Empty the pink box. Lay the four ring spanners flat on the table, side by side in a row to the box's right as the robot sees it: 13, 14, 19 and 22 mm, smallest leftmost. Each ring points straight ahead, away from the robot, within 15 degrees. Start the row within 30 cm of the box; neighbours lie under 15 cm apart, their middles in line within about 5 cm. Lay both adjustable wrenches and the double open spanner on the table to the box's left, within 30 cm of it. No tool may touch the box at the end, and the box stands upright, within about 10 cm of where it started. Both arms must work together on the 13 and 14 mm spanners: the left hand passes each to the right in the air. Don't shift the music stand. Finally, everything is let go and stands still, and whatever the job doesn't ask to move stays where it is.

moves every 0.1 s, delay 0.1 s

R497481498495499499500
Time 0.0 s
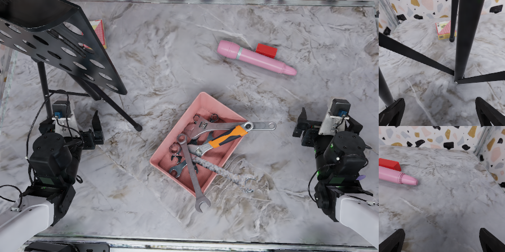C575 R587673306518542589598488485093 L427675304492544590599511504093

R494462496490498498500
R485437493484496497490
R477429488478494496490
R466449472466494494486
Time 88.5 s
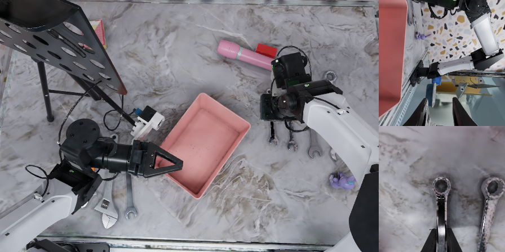C575 R557687309499598521600502497014 L496644265599507489507400500033

R500500499500500501516
R496495506503499502500
R496496506503498502500
R495496506503498502500
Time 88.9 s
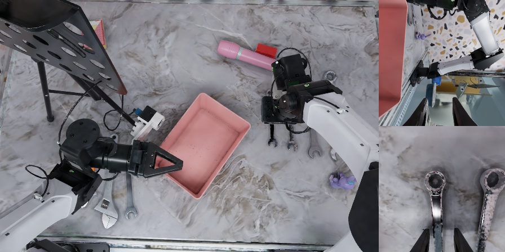C575 R558688307500598517600501496029 L496644265599507489507400500033

R497473504503498502500
R499451503503498502500
R508431496505498502520
R515413496509498503520
R517415494511497504522
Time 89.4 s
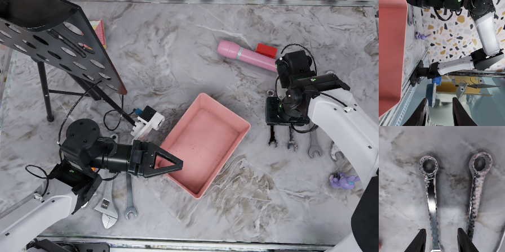C575 R562678303501599512600499494049 L496644265599507489507400500033

R515427493510496503512
R505453498508495503506
R497471502507495503500
R493478509508495503500
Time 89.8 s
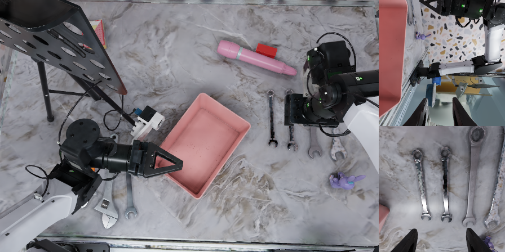C575 R568665297502599511600499493060 L496644265599507489507400500033

R492479513510495504500
R492478516511496504500
R491478517512496504500
R492479516511497504500
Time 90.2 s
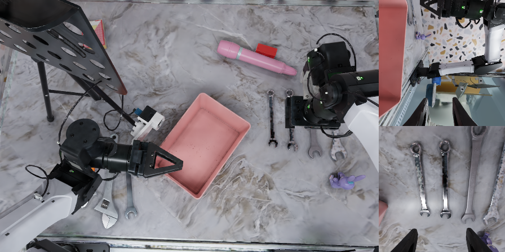C575 R567664298501599512600500495060 L496644265599507489507400500033

R494484512509497503500
R496491509506498502500
R497499505
R499502502
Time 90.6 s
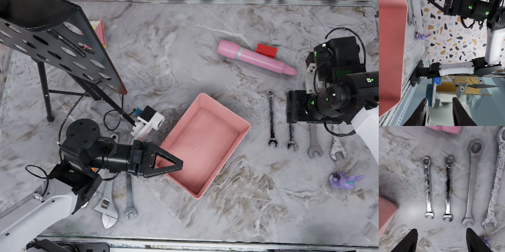C575 R566659301498598520600502497060 L496644265599507489507400500033

R500502500
R500502499
R500502499
R501502498
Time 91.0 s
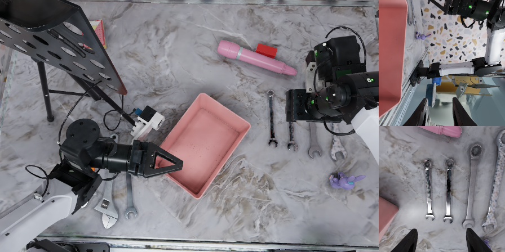C575 R566659301498598521600502498060 L496644265599507489507400500033

R501502499
R500502499
R500502498
R500502499
R501502499
R500502499
R500502499
R500502498
R500502499
R500502499
R500502499 L503500485500503500500
R500502499 L506500470500507500500
R500502499 L508499461500509499500
R500502499 L509497460501510499500
R500502499 L506497474501506499500
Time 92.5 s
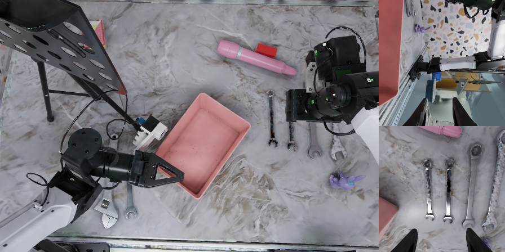C575 R566659301498598521600502498060 L498645256598507482507400500033

R501502499 L504497486501504499500
R501502499 L502497494
L502498496
L502499496
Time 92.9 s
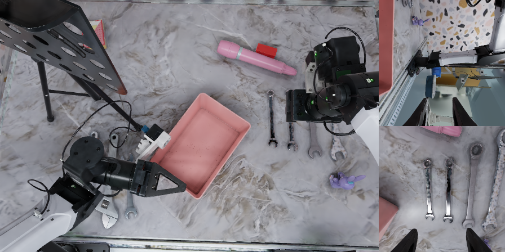C575 R566660301498598521600502497060 L498645254598506481506400500033

L502499496
L501499496
L501500497
L500500498
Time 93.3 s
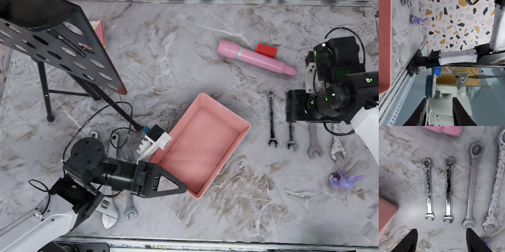C575 R566660301498598520600502497060 L498644253598506480506400499033

hold
hold
hold
hold
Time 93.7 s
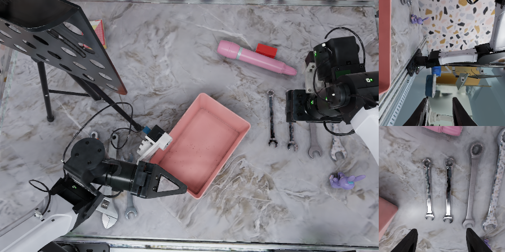C575 R566660301498598520600502497060 L498644253598506479506400499033

hold
hold
hold
hold
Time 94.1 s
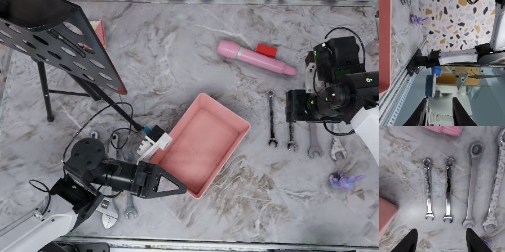C575 R566660301498598520600502497060 L498644253598506479506400499033

hold
hold
hold
hold
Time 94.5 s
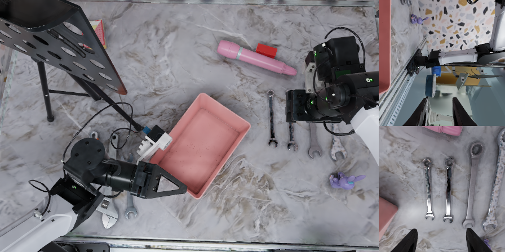C575 R566660301498598520600502497060 L498644253598506479506400499033

done
